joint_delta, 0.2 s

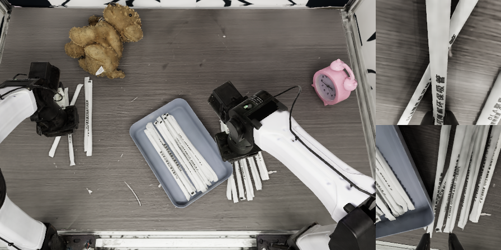R joints 34 94 71 -70 -1 18, 229 -149 108, -4 -2 -100, 27 -96 1, 16. L joints 2 107 66 -48 0 -10, 314 310 15, -4 0 -100, 20 -98 0, 7. Camera 52 -29 843, 32 0 -95, 0 -100 0

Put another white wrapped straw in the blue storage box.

R456463435540497485499 L487475539446501488498
